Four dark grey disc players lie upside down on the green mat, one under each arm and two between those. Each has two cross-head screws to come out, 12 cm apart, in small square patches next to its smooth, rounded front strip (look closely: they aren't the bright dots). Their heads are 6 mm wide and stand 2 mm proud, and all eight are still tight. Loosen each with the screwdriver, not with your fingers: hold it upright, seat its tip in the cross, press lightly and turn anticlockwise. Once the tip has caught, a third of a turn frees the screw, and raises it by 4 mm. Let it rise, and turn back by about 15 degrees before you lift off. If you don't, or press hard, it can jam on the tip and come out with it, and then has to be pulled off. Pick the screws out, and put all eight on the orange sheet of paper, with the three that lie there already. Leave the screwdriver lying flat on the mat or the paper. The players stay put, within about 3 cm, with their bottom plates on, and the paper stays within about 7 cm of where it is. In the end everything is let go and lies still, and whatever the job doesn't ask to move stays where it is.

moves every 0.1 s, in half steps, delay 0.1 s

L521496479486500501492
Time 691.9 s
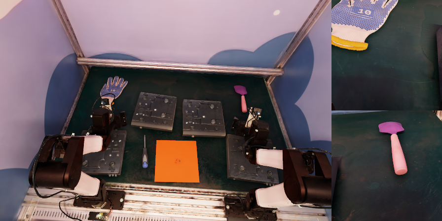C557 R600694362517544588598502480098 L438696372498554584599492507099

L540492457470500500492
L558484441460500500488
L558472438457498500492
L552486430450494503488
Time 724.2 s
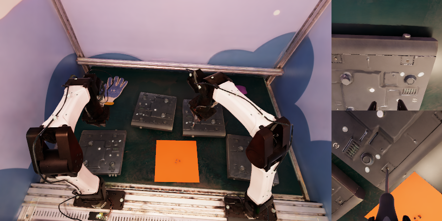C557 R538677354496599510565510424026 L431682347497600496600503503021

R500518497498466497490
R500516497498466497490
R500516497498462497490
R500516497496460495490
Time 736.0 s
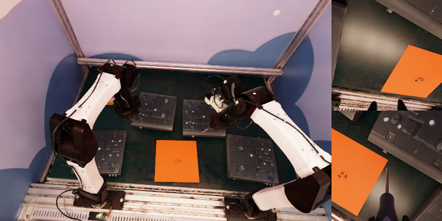C557 R547663335473594522586514549026 L472670347518597483592490538021

R406490474532484526490 L586480471473472488500
R406488476535484526490 L585480470473472488500
R407488478535486526490 L585480470473472488500
R409490479540488525490 L576488471471472489500
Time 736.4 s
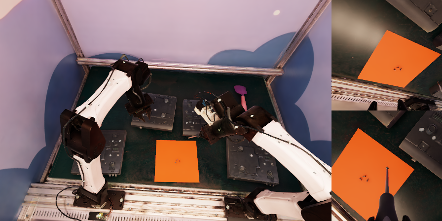C557 R535663325460587528578516561026 L484667346525594479586488549021

R408488482542488525490 L569498472467470490500
R417488491540492525490 L554504471467474493500
R435486507544492527490 L545512473464472492500
R451486522550490529490 L538518474462470494500
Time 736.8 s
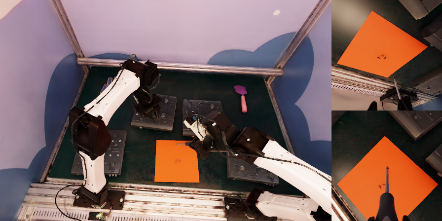C557 R526665318451580534571513570026 L492668345531591473580490560021

R464492528554488531490 L535542470461468492500
R465490530557486532490 L533562467461470492500
R463480531552488528490 L528562468467476493500
R462468529540490522490 L532546476478484491500
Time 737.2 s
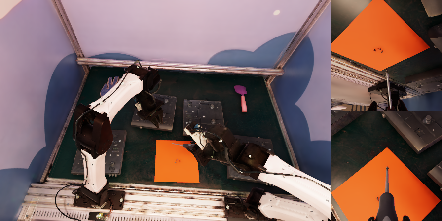C557 R525670317443569544566507575026 L495675341537586464570500571021

R462458529530494520490 L534536479488490491500
R468458527523498517490 L535534473491496495500
R473468521518498514490 L531530471491498495500
R478474517516498511490 L528522474494498495500
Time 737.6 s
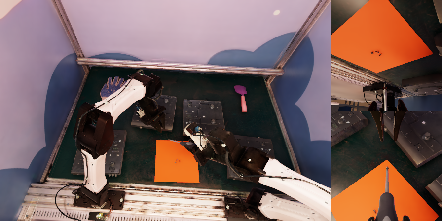C557 R523668319438562548563504577026 L499682339539584462567502574021

R479478516515500509490 L519514478494496495500
R483480513512500509490 L516510478494498495500
R484486512510500507490 L516506478494498495500
R490490510506500505490 L516506475492498496500
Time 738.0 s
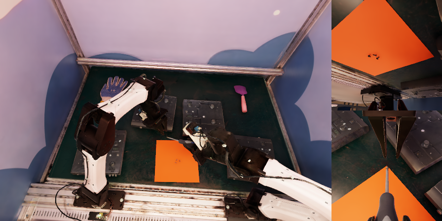C557 R522666320436559550563502578026 L500685339540584463567501575021

R493494508 L516508472492500496500
R495498504 L516508472492500496500
L514506472492500496500
L510502474492498496500
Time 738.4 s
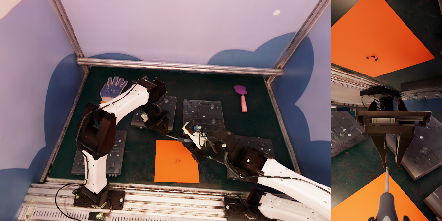C557 R520665321435556551563501578026 L502687338540584463567501574021

L507498477492498496500
L506496478492498496500
L507492477492500496500
L505492476492500496500
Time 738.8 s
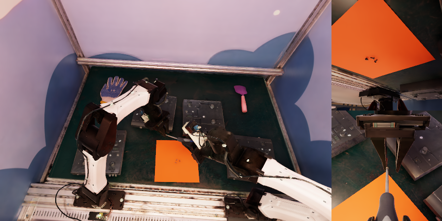C557 R520665321435556551563501578026 L502688338541583462566501575021

L504492479493500498500
L503492485
L501490492
L498492494
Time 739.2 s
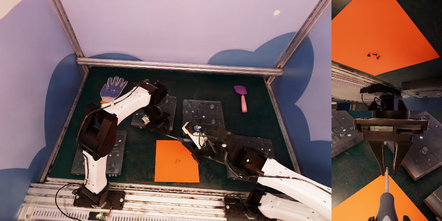C557 R520665321435556551563501578026 L503688336541582460566503575021

L496496495
L498500497
hold
hold
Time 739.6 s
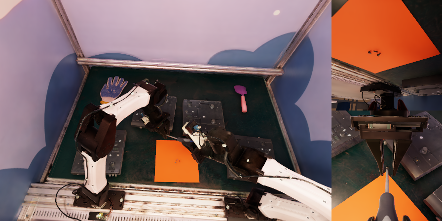C557 R520665321435556551563501578026 L503687335542582460566502575021

hold
hold
L498502501500500500479
L498502501500500500479
L500502500500500500493
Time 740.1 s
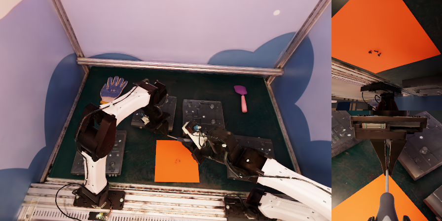C557 R520666321435556552563501578026 L503687335542582460566503575004

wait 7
R503496498492506506490
R505494496487514513490
R508492494481518517490
R511488491476524521490 L501498504
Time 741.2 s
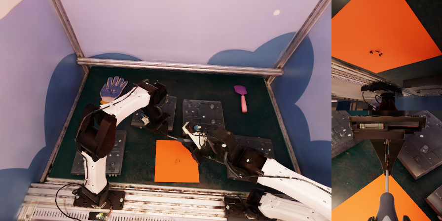C557 R520666321435557551565505576026 L503687334541581459566504575004

R519482488474524522490 L502498506
R523476485474526522490 L502498509
R534466479477522520490 L500500510
R544458471481520517490 L494502515506500501497
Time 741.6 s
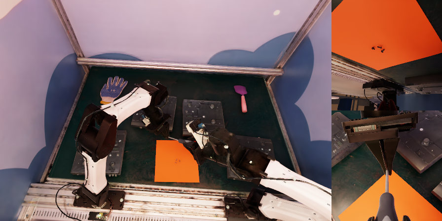C557 R522665319435557551569516570026 L504686332542580457567504574004

R555446460488516514490 L492504519508498504497
R565434453491512512490 L482510526510498507497
R554442461495508509490 L470516536514496512497
R539454475498506507490 L457528546516496518497
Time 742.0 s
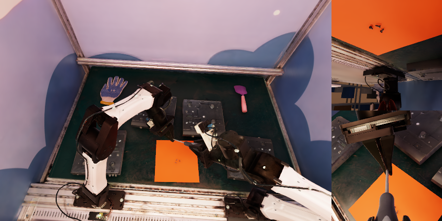C557 R528660314435557551572523566026 L511681327549572451569502573004

R528468484496506505490 L443544554520494525497
R523474485498504504490 L440550556521494527496
R522474486498504504490 L441550558522494529497
R522474486498504504490 L440550556520494530497
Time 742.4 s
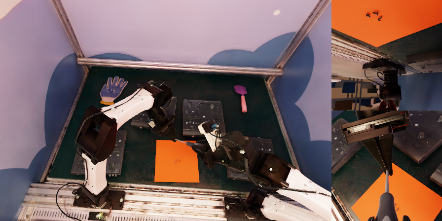C557 R528659314435557551572523565026 L511680327551571451569501573004

R523474487498504504490 L440550556520494530497
R523474487498504504490 L440550556520494530497
R522476486498504504490 L440552556522494529508
R522476486498504504490 L438552558522494529500
R522476486498504504490 L438552558520494530500
R523476487 L438552558520494530500
R522476486 L438552558520494530500
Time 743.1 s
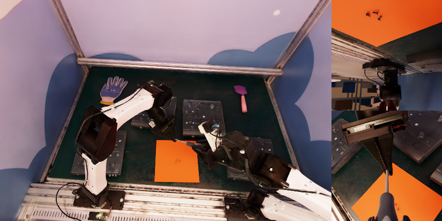C557 R529659314435557551572524565026 L512680327551571451569501573005

R522476486 L438552558520494530500
R522476486 L438552558520494530500
R523476487 L438552558520494530500
R523476487 L438552558520494530500
R523476487 L438552558520494530500
R522476486 L438552558520494530500
R520476487 L438552558520494530500
R520476487 L438552558520494530500
R521476489 L438552558520494530500
R521476489 L438552558520494530500
R521476489 L438552558520494530509
R520476487 L438552558520494530500
R520476487 L438552558520494530500
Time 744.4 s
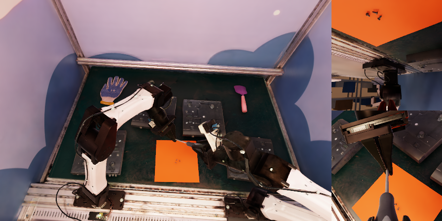C557 R529659314435557551572524564026 L512680327551571451569501573005

R520476487 L438552558520494530500
R521476489 L438552558520494530500
R521476489 L438552558520494530500
R521476489 L438552558520494530500
R520476487 L438552558520494530500
R520476487 L438552558522492531500
R520476487 L441550555519492531500
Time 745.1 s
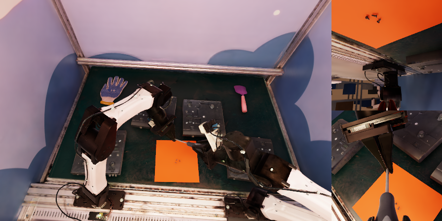C557 R530658312436557551573525564026 L507683332547577458567500574005

R510482497 L472532519506500518500
R501490502 L495520494499504508500
R498496504 L503512488495504504500
R497496502 L506504488
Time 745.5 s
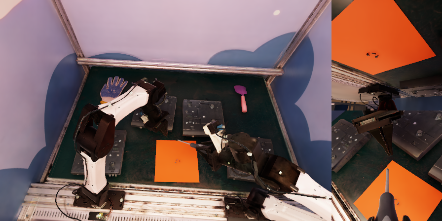C557 R532656311436557551573525564026 L502687336541583462566502576005

R497494502 L505500491
R497494502 L505498494
R497494502 L504496495
R497496502 L504496495
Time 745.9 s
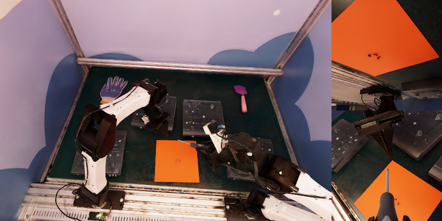C557 R532656311436557551573525564026 L502687336541583461566503575005

R497498502 L504496495
R497498502 L502496496
R497498502 L502496496
R498498504
